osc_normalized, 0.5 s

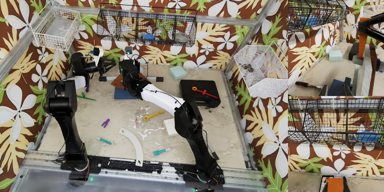R 484 110 299, 99 10 -6, 10 -100 0, 15. L 497 210 235, 40 -92 0, -92 -40 3, 23. Camera -158 2 876, 57 2 -82, 8 -100 3

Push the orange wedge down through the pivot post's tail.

[-0.013, 0.012, -0.008, -0.003, 0.003, 0.002, 1.00, 0.000, 0.000, 0.000, 0.000, 0.000, 0.000, 0.52]
